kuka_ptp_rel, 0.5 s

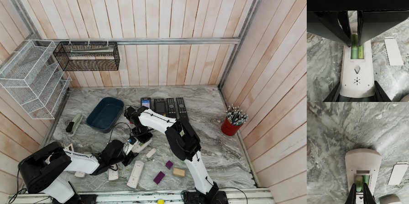R joints 45 125 99 -64 -2 92, 293 -8 38, -3 3 -100, -74 -67 1, 12. L joints -47 92 23 30 1 0, 243 41 15, 51 -58 -64, -75 -66 0, 48. Camera -138 -68 891, 64 -1 -77, -2 -100 -1

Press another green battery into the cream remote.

R: PTP_REL {A1 -4.02, A2 0.42, A3 -0.02, A4 0.64, A5 -9.14, A6 -4.18}
R: GRIP(13.1)
L: GRIP(41.2)
